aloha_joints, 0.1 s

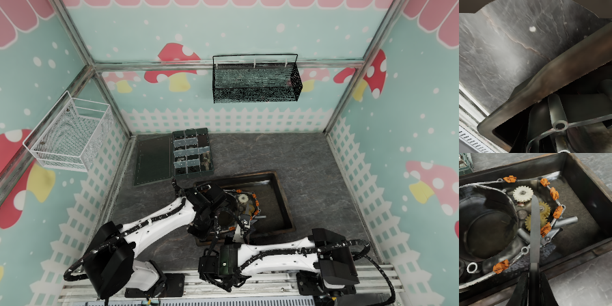R joints 87 109 80 -74 48 106, 141 -5 126, 73 -19 -66, -24 -97 2, 11. L joints -45 84 57 -62 3 -106, 167 131 83, -3 -5 -100, 88 -47 0, 8. Camera -86 55 886, 62 -2 -79, -1 -100 1
[-0.781, 1.472, 1.001, -1.082, 0.056, -1.846, 0.09, 1.511, 1.902, 1.404, -1.288, 0.838, 1.846, 0.12]

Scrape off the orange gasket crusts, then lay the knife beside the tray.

[-0.781, 1.472, 1.001, -1.082, 0.056, -1.846, 0.00, 1.519, 1.903, 1.416, -1.267, 0.861, 1.851, 0.00]
